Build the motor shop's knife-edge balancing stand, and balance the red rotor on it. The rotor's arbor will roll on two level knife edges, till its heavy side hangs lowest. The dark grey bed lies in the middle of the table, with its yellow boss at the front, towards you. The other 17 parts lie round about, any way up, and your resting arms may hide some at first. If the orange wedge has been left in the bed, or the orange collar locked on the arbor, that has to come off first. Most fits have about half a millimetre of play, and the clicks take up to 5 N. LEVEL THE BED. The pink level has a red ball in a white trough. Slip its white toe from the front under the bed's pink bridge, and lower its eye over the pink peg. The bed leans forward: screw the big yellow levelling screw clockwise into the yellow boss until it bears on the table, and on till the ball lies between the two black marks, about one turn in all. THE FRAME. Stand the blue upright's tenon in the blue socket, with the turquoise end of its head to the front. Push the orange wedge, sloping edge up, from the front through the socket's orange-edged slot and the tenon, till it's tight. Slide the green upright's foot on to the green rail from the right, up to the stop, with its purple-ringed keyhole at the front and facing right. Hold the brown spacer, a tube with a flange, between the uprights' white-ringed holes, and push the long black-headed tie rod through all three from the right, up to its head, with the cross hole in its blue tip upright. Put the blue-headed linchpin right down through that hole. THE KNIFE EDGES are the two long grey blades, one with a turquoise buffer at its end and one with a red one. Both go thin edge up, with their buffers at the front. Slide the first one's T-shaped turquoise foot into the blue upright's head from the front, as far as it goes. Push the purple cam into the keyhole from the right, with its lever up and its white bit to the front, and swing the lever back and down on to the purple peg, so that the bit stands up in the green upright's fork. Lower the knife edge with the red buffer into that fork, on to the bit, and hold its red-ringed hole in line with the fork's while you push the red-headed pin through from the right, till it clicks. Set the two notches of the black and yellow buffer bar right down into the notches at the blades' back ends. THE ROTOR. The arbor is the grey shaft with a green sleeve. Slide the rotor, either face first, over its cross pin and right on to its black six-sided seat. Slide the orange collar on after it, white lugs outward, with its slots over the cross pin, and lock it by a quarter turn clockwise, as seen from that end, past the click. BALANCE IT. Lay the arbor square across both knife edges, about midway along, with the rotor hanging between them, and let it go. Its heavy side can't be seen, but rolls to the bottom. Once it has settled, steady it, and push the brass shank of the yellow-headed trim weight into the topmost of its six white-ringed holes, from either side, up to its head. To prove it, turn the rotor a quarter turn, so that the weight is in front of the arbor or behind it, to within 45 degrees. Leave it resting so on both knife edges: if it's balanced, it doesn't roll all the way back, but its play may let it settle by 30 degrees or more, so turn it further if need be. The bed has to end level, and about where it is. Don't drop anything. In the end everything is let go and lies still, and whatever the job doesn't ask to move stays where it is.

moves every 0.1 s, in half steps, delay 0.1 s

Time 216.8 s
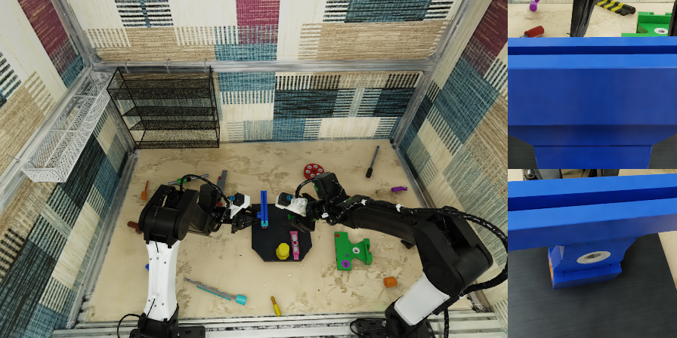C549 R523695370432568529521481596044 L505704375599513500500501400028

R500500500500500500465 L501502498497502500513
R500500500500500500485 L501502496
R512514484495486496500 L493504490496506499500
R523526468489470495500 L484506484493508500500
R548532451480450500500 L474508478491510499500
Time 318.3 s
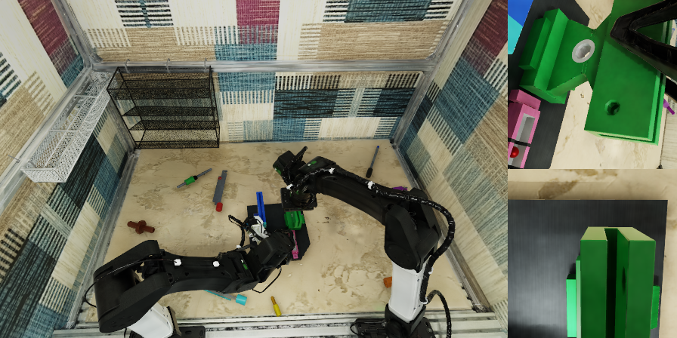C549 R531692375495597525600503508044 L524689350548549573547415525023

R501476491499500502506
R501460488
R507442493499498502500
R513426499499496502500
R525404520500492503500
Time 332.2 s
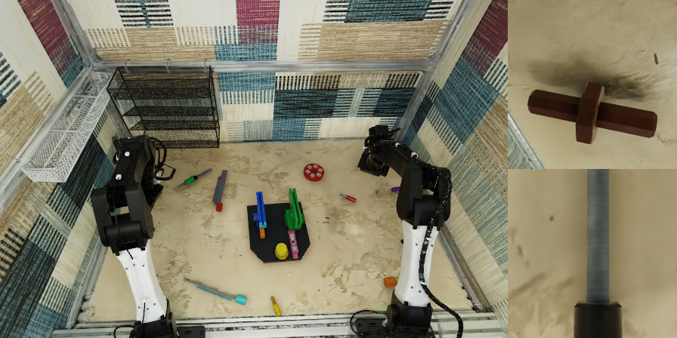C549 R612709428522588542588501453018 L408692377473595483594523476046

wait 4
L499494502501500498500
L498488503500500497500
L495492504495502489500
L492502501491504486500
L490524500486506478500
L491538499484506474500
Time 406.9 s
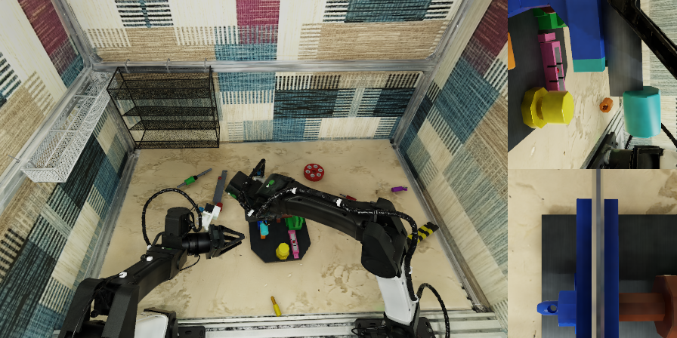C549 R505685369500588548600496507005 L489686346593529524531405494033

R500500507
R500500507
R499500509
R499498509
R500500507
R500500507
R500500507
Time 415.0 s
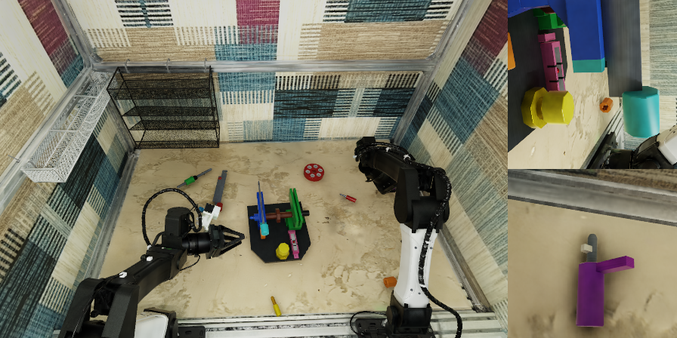C549 R625704407570570514519501402051 L489686346593529524531405494033

R490522503504508456500
R497534500506506460500
R513520502508506469500
R525508503506504477500
R535506506507502483500
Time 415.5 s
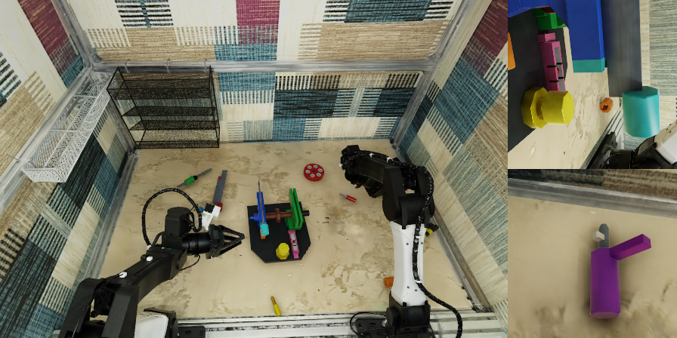C549 R622709409581557515518500402051 L489686346593529524531405494033

R543510506505502486500
R553520501499502487500
R560522499498502489500
R556524494495502489500
R546526491493502490500
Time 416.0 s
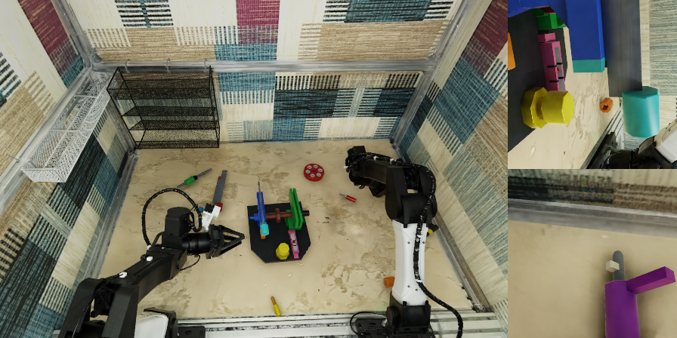C549 R629712411582555517517504402051 L489686346593529524531405494033

R533520492494502491500
R526516492493502493500
R520512490493502493500
R517510487493502493500
R514508488495502494500
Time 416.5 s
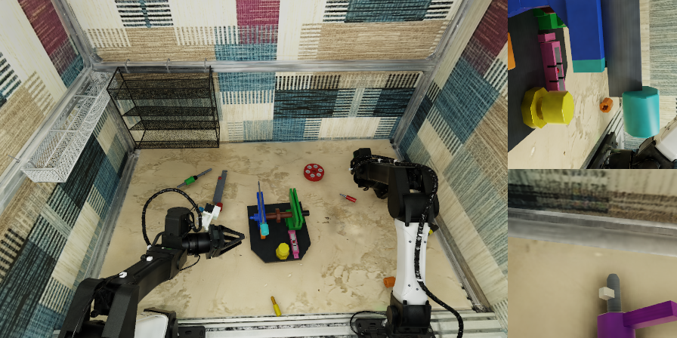C549 R633715411583554516517503401051 L489686346593529524531405494033

R513504489496502492500
R511504488496502492500
R511506488495502494500
R512506487495502494500
R511504488495502494500
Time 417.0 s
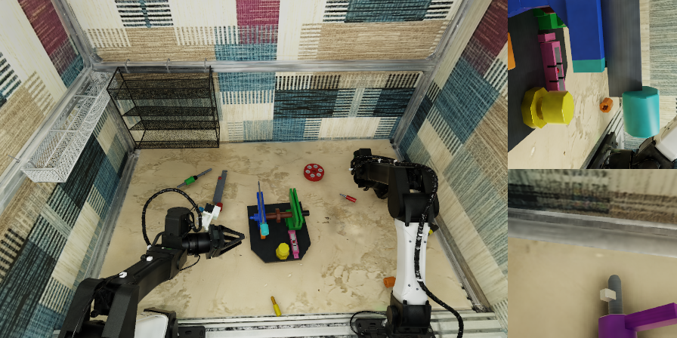C549 R633715411583554516517503402051 L489686346593529524531405494033

R510504490496502495500
R506500495
hold
hold
R499500502500500500460
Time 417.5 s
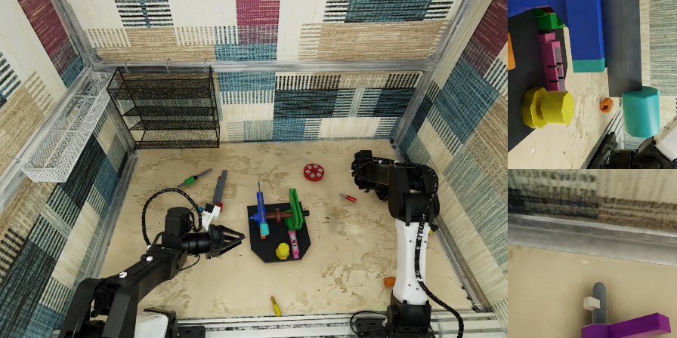C549 R635715410584552514516500401051 L489686346593529524531405494033

R497500500500500500460
R497500500500500500473
R497500500500500500489
R497500500500500500490
R497500500500500500490
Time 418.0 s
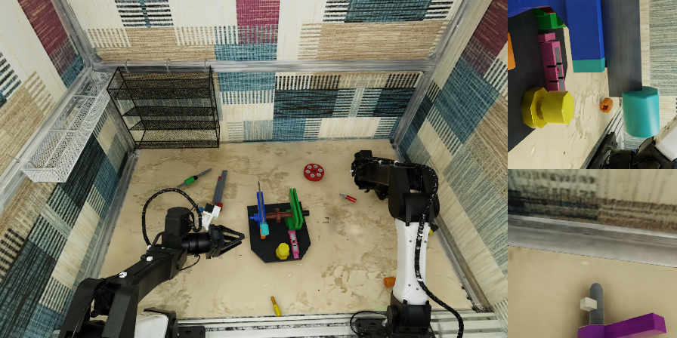C549 R635715410585551514516500401016 L489686346593529524531405494033

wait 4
R500494500 L502488504500500503500
R500486500 L503474510
R499474502500498503490 L506442519503500507500
R496460505499494504490 L511412525504502508500
R486452512493482513490 L520404527508506516500
R476444520486472519490 L525416523507510525500
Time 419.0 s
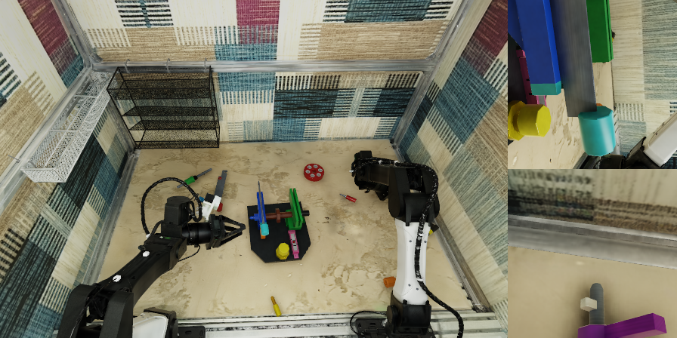C549 R635715409585551513517497401016 L491675350593529524532406491033

R461436531485456528490 L538454525506516536500
R451432537484446533490 L548488530506520546500
R445432539484438533490 L553520529507526552500
R439436537484432533490 L552532523512528555500
R433442535485428528490 L550532519517532554500
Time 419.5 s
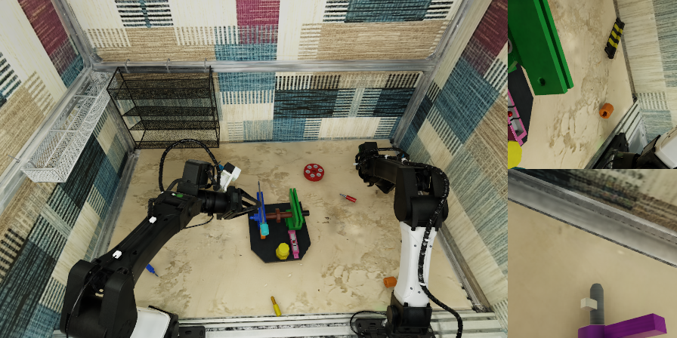C549 R630709412573565524541487410016 L502663359588546515548416476033

R430440536488424526490 L550528516521536552500
R428432535494422523490 L551532512525538548500
R427424536499422522490 L550540509524538545500
R427414536504424518490 L547558500521536540500
R427408536509424514490 L542570496517534534500
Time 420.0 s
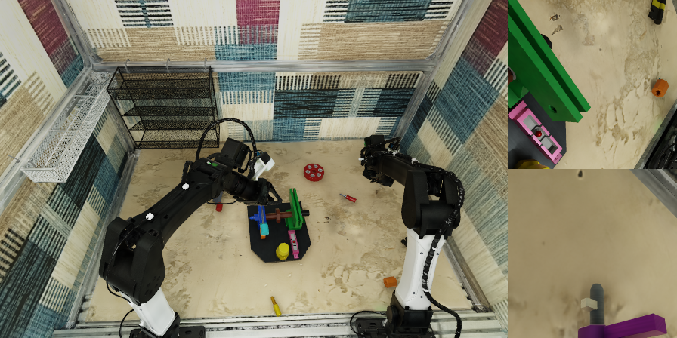C549 R620703415551577538574483435016 L516666364575566504559436451033

R427406529513424512490 L531572491511530530500
R427404526517424510490 L524568490508526526500
R425400525521424508490 L517548493506518519500
R426394523523424506490 L513534492505514514500
R426390521526424504490 L507520493505510511500
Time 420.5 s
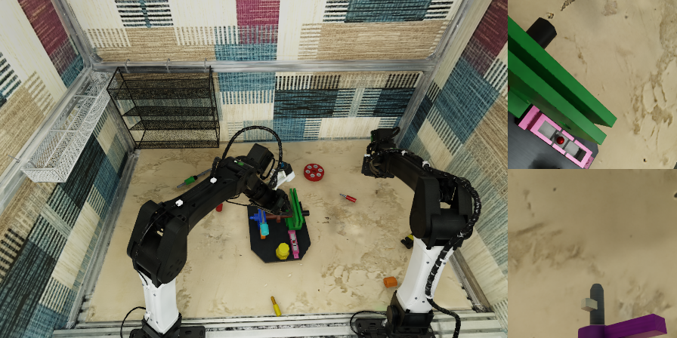C549 R609694417528581552594487470016 L523678362565576495558447438033

R424388517530424502490 L504514495503506507500
R424390509532424501490 L502510497501504506500
R424390507533424499490 L500508497
R424408499531424498490 L500508497
R424424492530424497490 L500506497
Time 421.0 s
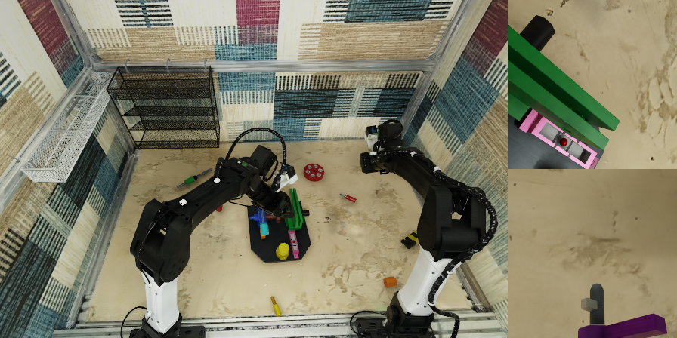C549 R599684416506578563599486508016 L524679362563577495557449435033

R425448481527422497490 L500506497
R424462475527422497490 L500506497
R423466469528422498490 L500504497
R422464468530422499490
R422458468534422500490
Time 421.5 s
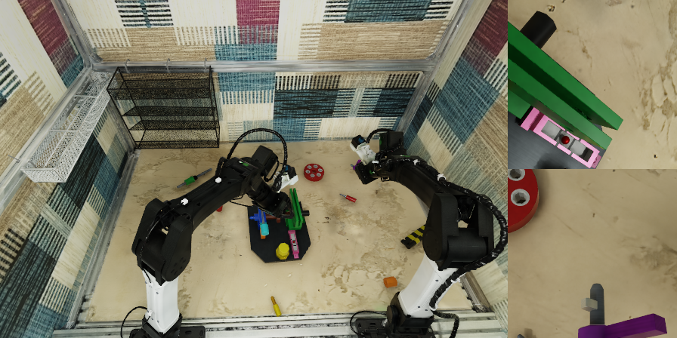C549 R589687409484578561587483545016 L524680362562579494557450435033

R421454465538422502490
R422454461539422504490
R423454457540422506490
R424454455543422509490
R423454449545422510490
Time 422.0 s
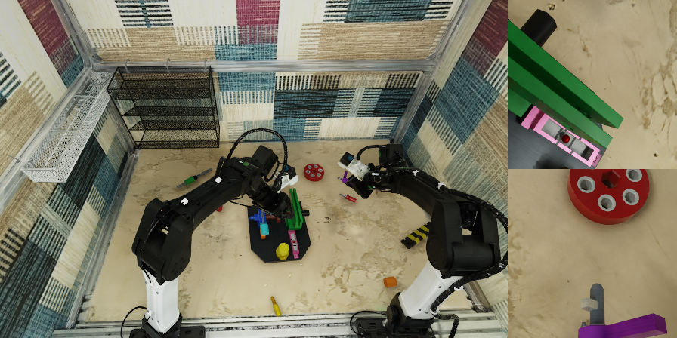C549 R579691399463575555563477575017 L524680362561579494558450435033

R427452445548424512490
R426450442549424513490
R428448439552426517490
R431448435553428519490
R433446432556430521490
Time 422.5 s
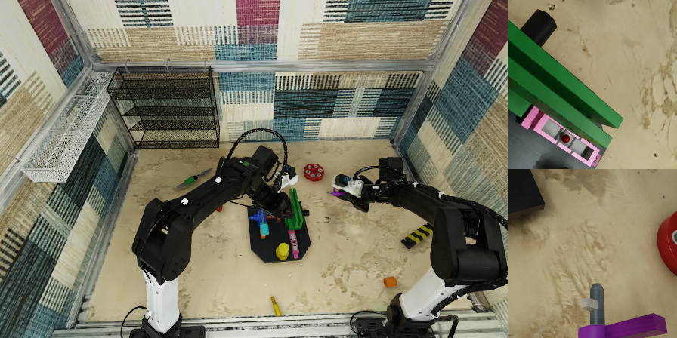C549 R569693387442567546531466589016 L524680362561579494558450435033

R435446429557430524490
R439440434561436524490
R446436439565440527490
R445442443562448527490
R445448450559452528490
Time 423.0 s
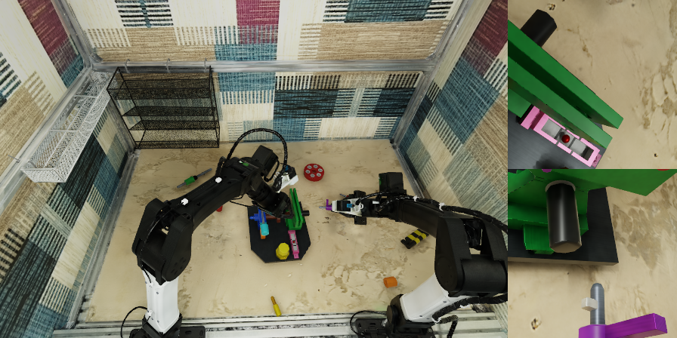C549 R561694375425554537504447585017 L524680362561579494558450435033

R442462451546460526490
R441472452537464524490
R445472463528472523490
R456468476523478519490
R464464484519482518490
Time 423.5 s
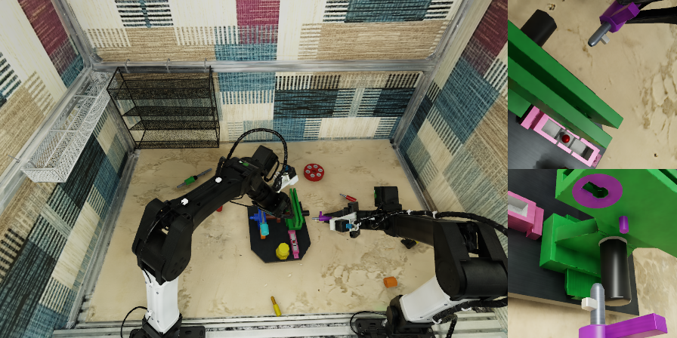C549 R555697368417545534495435576017 L524680362561579494558450435033

R466466485513484517490
R465470480507484517490
R466474478506484516490
R471476479506486516490
R475476480504486515490
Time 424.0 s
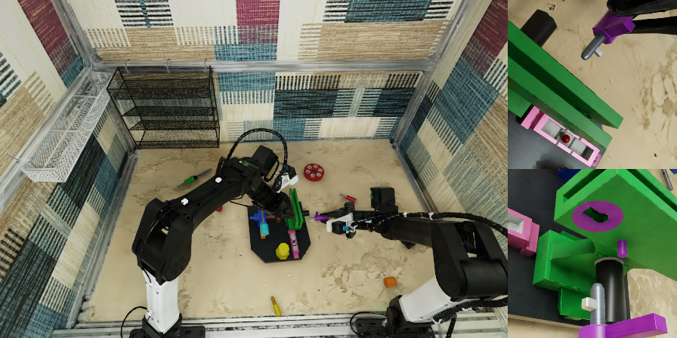C549 R552696368416542533494432573017 L524680362561579494558450435033

R480476480504488515490
R481476482504488515490
R481476482504488515490
R480474483505486514490
R480474483505486514490
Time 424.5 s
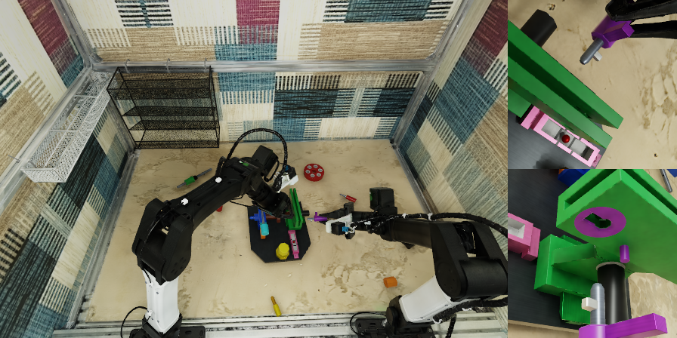C549 R551696367415542533495431573017 L524680362561579494558450435033

R483476483503488512490
R486478485503490512490
R491482489503492510490
R493484493503494507490
R495488496
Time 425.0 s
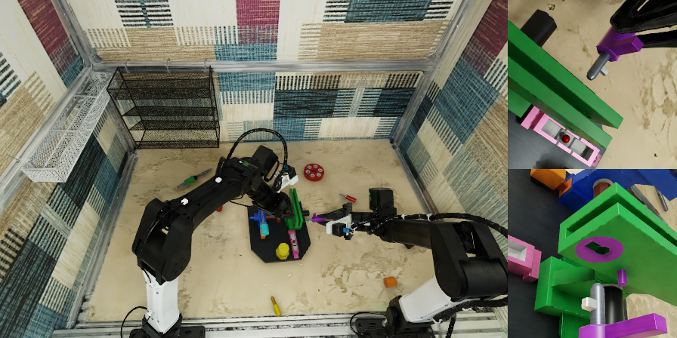C549 R549694365412537530495431572017 L524680362561579494558450435033

R498492499
R500496500
hold
hold
hold
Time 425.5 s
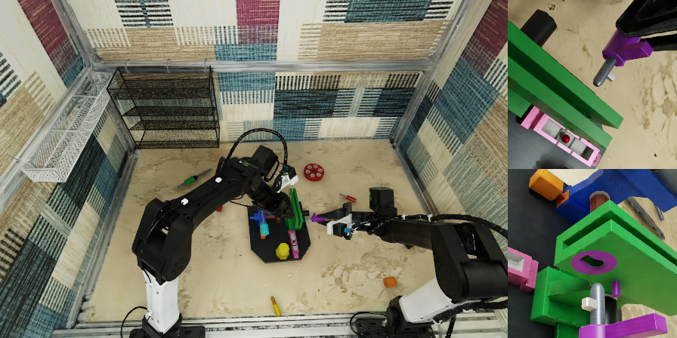C549 R548693365411535529495430571017 L524680362561579494558450435033

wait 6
R498500503501500496490
R493500503502498494490
R489500502502500494490
R488498506504500495490
R493498510504502495490
R499498512504504495490
R502498514504504495490
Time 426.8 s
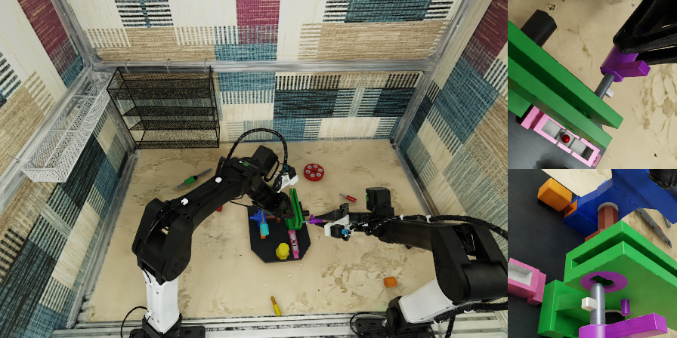C549 R546693363411536526493430571017 L524680362561579494558450435033

R502498514504504498490
R503498512
R502498511
R502500511
R501500508
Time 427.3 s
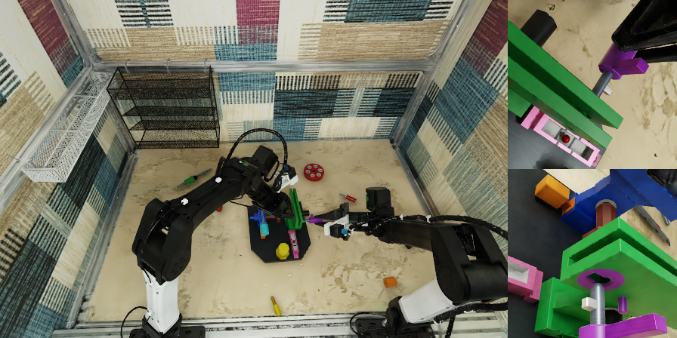C549 R546693364411537527493430571017 L524680362561579494558450435033

R501500506
R499500504
hold
hold
hold
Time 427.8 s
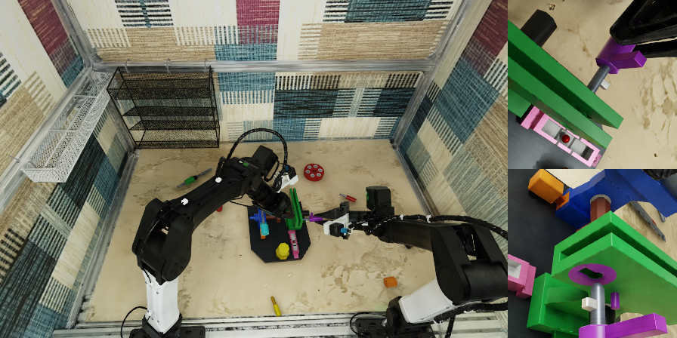C549 R547692365412537529493429570017 L524680362561579494558450435033

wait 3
R497504500
R491502499
R486500499
R488500499
R493500500
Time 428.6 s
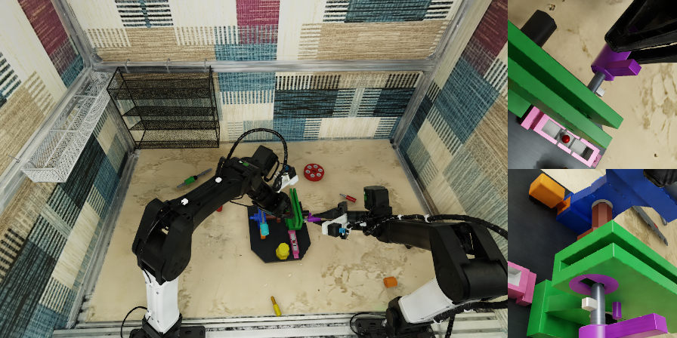C549 R545692365411537528493429570017 L524680362561579494558450435033

R494502501
R494502501
hold
hold
hold
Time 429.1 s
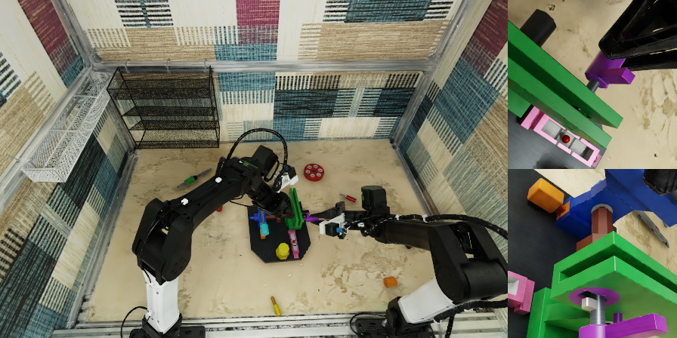C549 R543692365411537528493430571017 L524680362561579494558450435033

hold
R498500499501502498508
R496500499
R491500499
R487500498
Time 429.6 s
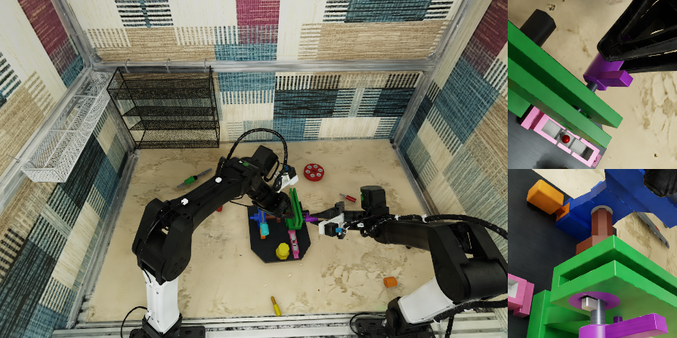C549 R543692365411537528493430571017 L524680362561579494558450435033

R491500499
R491500499
R490500500
R488500499
R488500499
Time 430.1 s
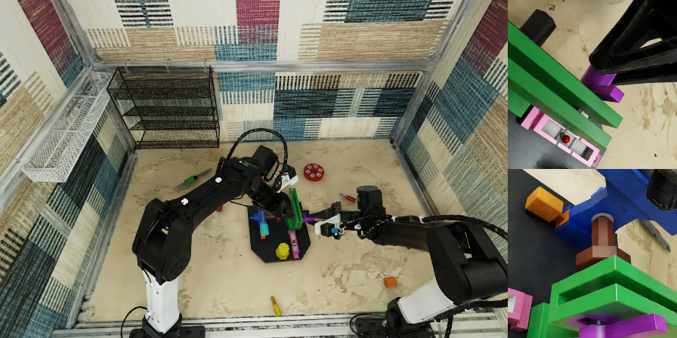C549 R540692365412537528493430571017 L524680362561579494558450435033

R494500501
R494500501
R494500501
R494500501
R494500501
R494500501
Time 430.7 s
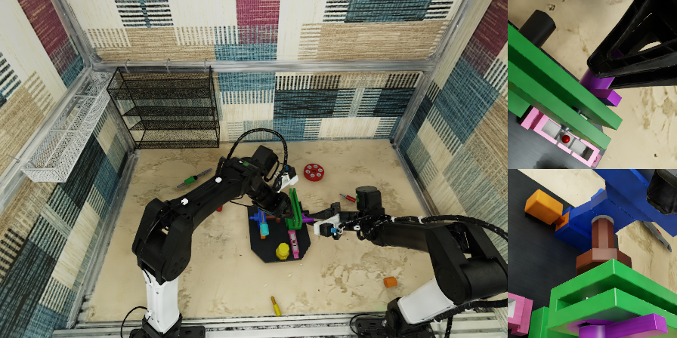C549 R540692365412537528493430572017 L524680362561579494558450435033

R494500501
R496500502
R496500502
R494500501
R494500501
R494500501
R494500501
R497500500492498497500
R497500500481498496500
R497500500466498495500
R499500502455498494500
R500500500447498494500
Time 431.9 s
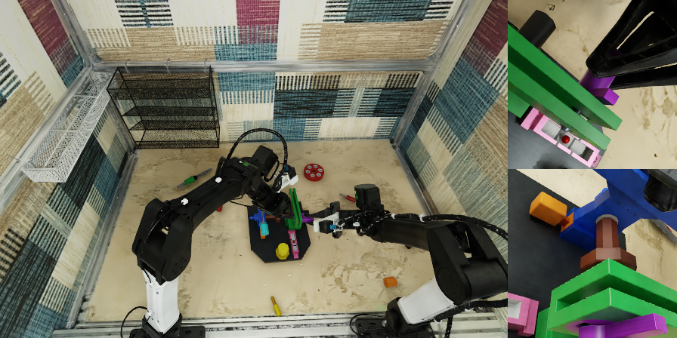C549 R540692365412541524492437578017 L524680362561579494558450435033

R500502500445500495500
R501502498444500496500
R503500500444500496500
R503500500442500495500
R501500498443502493500
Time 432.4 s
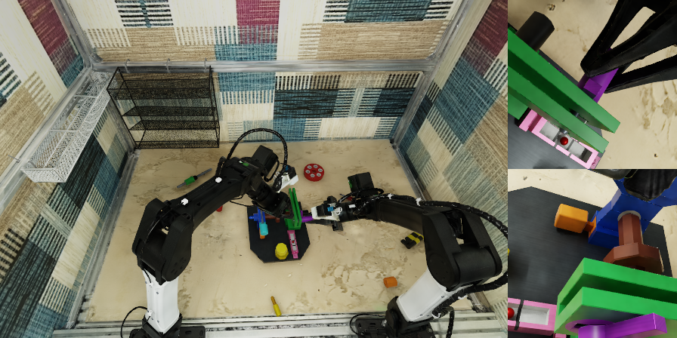C549 R539693365413549508490468594017 L524680362561579494558450435033

R501500498445502495500
R501500498445502495500
R502500497444502496500
R502500497442502498500
R502500497444502499500
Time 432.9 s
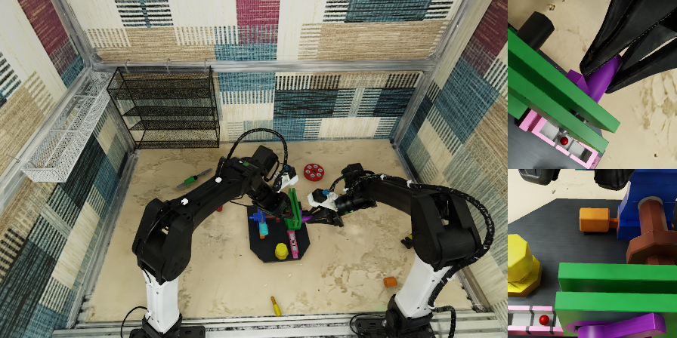C549 R539693365416553490490503599017 L524680362561579494558450435033

R504500495442502498500
R504498495441502500500
R502498494441502500500
R502498494441502500500
R504496495441502500500
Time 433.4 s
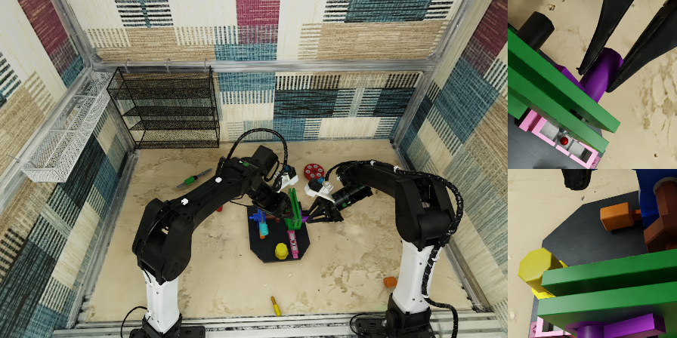C549 R539693364417549472492538592017 L524680362561579494558450435033

R502496494441504500500
R502496494440504501500
R502496494447504501500
R504496495452504502500
R502496497468504504500
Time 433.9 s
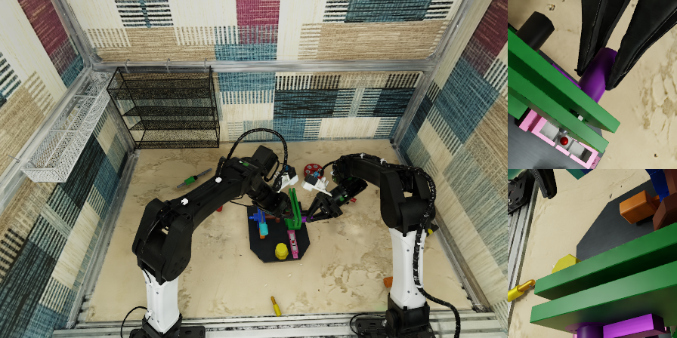C549 R539693364419541458494566575017 L524680362561579494558450435033

R502496497479504505500
R502496497486504505500
R502496497488504506500
R502496497488504506500
R502496497488504506500
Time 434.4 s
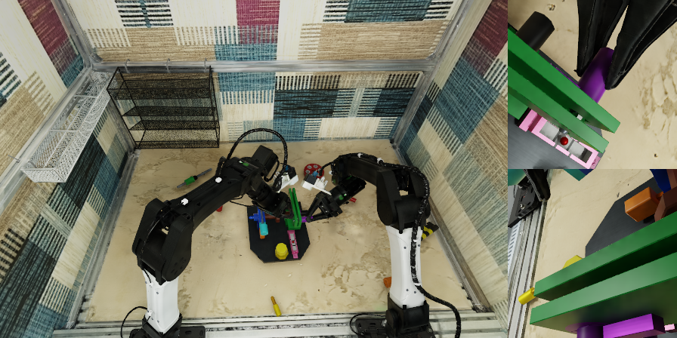C549 R539693364419538455494571570017 L524680362561579494558450435033

R502496497489504505500
R501496498492504501500
R501496498494502501500
R500496497494502501500
R500496497494502501500
